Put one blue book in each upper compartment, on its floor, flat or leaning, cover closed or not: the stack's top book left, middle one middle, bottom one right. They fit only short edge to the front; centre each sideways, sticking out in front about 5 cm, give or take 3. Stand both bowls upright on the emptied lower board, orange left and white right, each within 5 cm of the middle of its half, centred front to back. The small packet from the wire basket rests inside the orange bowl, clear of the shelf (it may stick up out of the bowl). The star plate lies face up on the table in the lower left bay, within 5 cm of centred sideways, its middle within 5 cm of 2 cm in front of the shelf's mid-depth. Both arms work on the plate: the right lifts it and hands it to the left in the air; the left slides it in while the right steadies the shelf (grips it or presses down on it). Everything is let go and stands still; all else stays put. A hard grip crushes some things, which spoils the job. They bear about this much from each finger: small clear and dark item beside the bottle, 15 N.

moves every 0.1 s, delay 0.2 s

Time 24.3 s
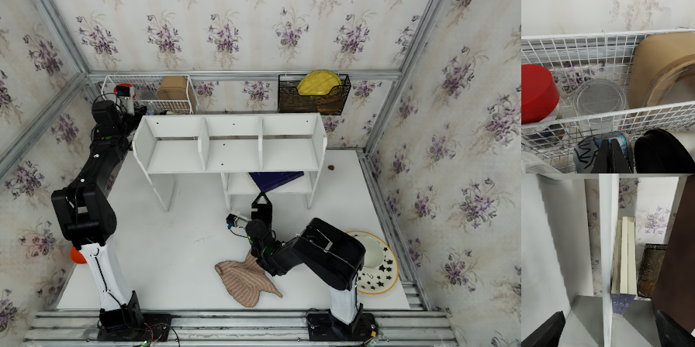C549 R503685377505510599498400510080 L396638449515514598599501485000

L498516507499497498500
L500519507
L501519507
L501516507
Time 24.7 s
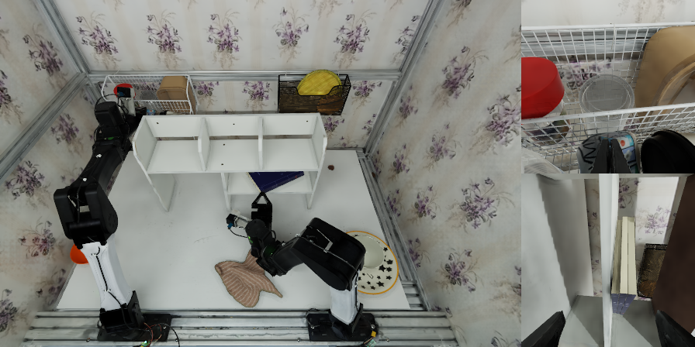C549 R503685377505510599498400510080 L394640449511515598599501489000

L501514504499500499500
L501514501
L501514498499502499500
L500508496499503499500
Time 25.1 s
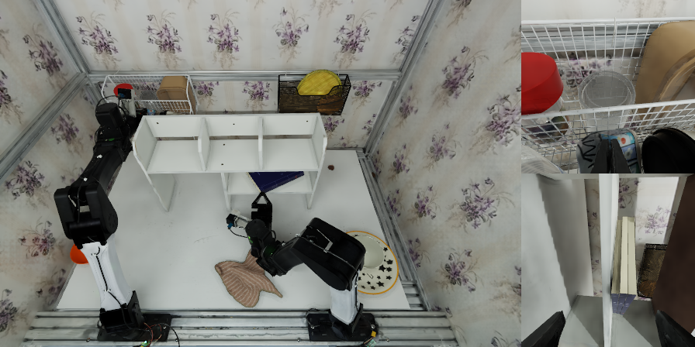C549 R503685377505510599498400510080 L394641450511515598599500489000

L500504496499503499500
L501503494499504499500
L499502491499504499500
L499500492499503499500
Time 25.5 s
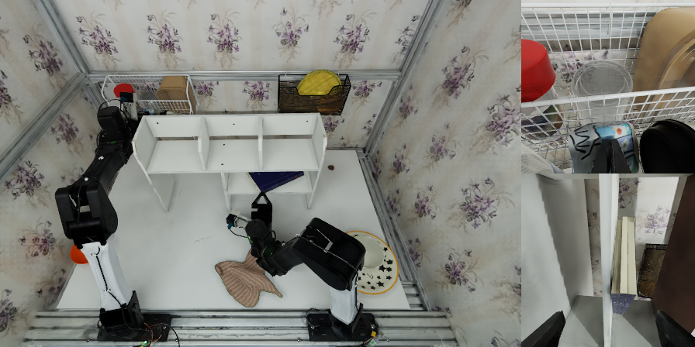C549 R503685377505510599498400510080 L395644449514515598599500486000

L498498494
L498496496
L498496497
L498496497
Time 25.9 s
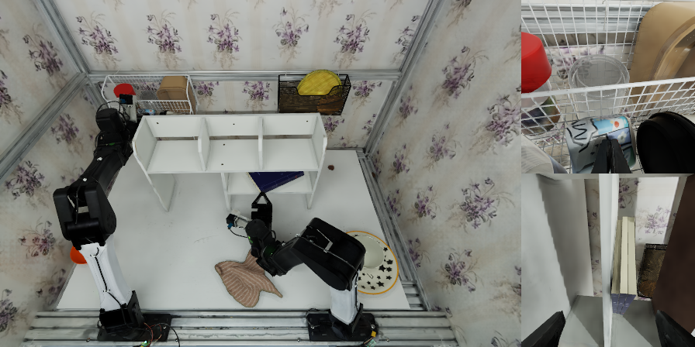C549 R503685377505510599498400510080 L395645448517516597599499483000

L498496497
L498496497
L498496497
L499497498
L500497499
